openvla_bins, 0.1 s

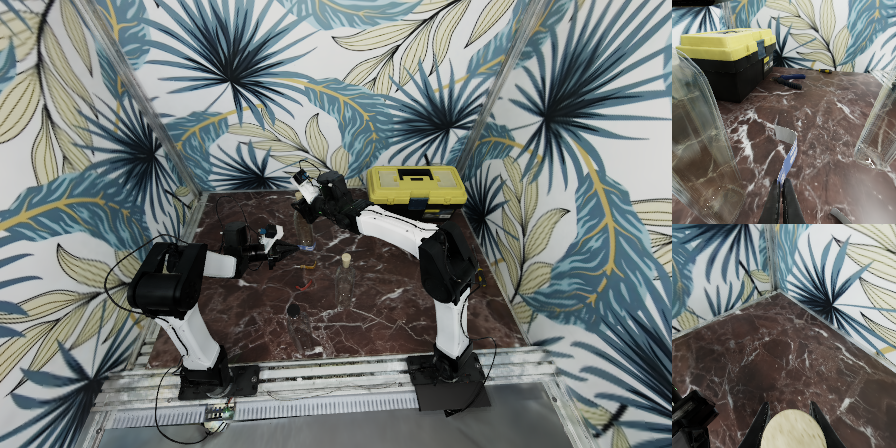R -119 -65 801, -75 -14 65, 57 -63 52, 27. L -132 78 825, 95 -9 28, 26 74 -62, 2. Camera 813, 0 -63 -78

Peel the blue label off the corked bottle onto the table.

128 128 128 128 128 128 0 134 132 130 127 124 131 0
